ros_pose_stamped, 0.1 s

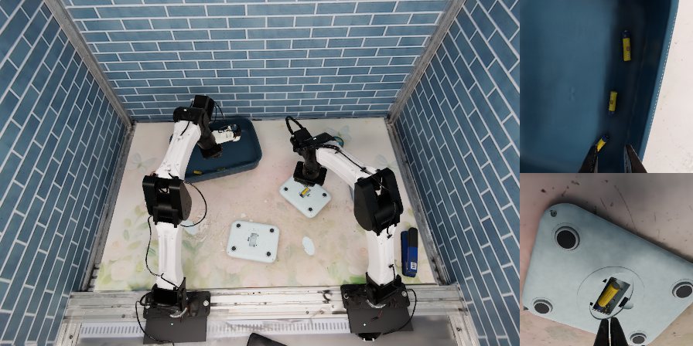R 378 -138 64, 1 0 -100, -36 -93 0, 0. L 483 186 138, 17 -18 -97, -93 -35 -10, 18. Camera -112 43 980, 51 -1 -86, -4 -100 -1
right_pose: {position: {x: 0.3779, y: -0.1378, z: 0.0641}, orientation: {x: 0.983, y: -0.184, z: 0.006, w: 0.001}}
right_gripper: {position: 0.0000}
left_pose: {position: {x: 0.4835, y: 0.1862, z: 0.1383}, orientation: {x: 0.814, y: -0.568, z: 0.122, w: 0.026}}
left_gripper: {position: 0.0181}

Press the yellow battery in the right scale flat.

right_pose: {position: {x: 0.3784, y: -0.1356, z: 0.0485}, orientation: {x: 0.981, y: -0.194, z: -0.001, w: -0.001}}
left_pose: {position: {x: 0.4883, y: 0.1911, z: 0.1096}, orientation: {x: 0.790, y: -0.602, z: 0.106, w: 0.052}}
left_gripper: {position: 0.0172}
